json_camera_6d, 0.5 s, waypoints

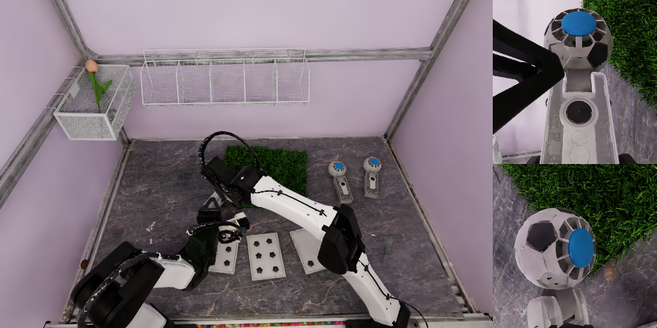R -56 92 888, -15 12 98, 61 79 0, 18. L -104 136 882, 3 -61 79, 5 79 61, 46. Camera 878, -1 -64 -77
{"right": {"position": [-0.056, 0.092, 0.888], "rotation": [0.775, -0.600, 0.197, 0.613, 0.790, -0.003], "gripper": 0.018}, "left": {"position": [-0.104, 0.136, 0.882], "rotation": [0.998, -0.025, -0.054, 0.052, 0.790, 0.611], "gripper": 0.046}}

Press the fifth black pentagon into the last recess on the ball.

{"right": {"position": [-0.057, 0.078, 0.890], "rotation": [0.793, -0.583, 0.179, 0.587, 0.809, 0.035], "gripper": 0.011}, "left": {"position": [-0.104, 0.136, 0.882], "rotation": [0.998, -0.026, -0.054, 0.054, 0.790, 0.611], "gripper": 0.000}}
